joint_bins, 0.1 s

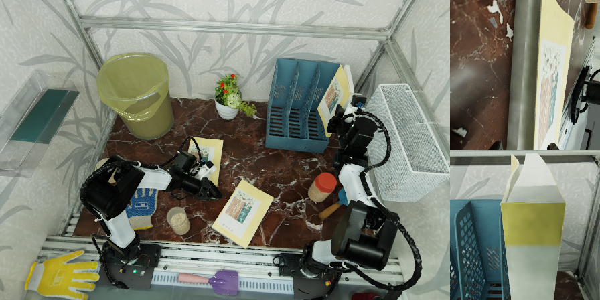R joints -14 82 53 24 -10 -1, 459 -388 297, 99 -6 -8, -6 -100 1, 17. L joints -29 102 39 4 54 -33, 217 22 43, -15 -85 -50, -15 -48 86, 28. Camera -143 -29 938, 54 3 -84, 6 -100 0

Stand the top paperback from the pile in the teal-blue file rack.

129 134 131 131 129 128 0 128 128 128 128 128 128 77
